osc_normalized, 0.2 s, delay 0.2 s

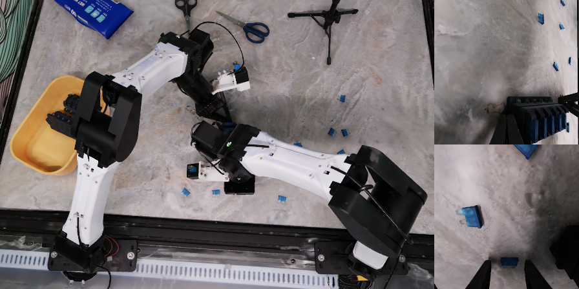R 177 -31 16, -1 -2 -100, 100 -1 -1, 35. L 333 -3 19, -40 -60 -69, -80 -13 58, 0. Camera -2 -5 845, 31 3 -95, 1 -100 -3

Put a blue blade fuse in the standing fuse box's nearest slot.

[-0.001, 0.002, -0.003, 0.000, 0.000, 0.000, 0.21, 0.000, 0.000, 0.000, 0.000, 0.000, 0.000, 1.00]
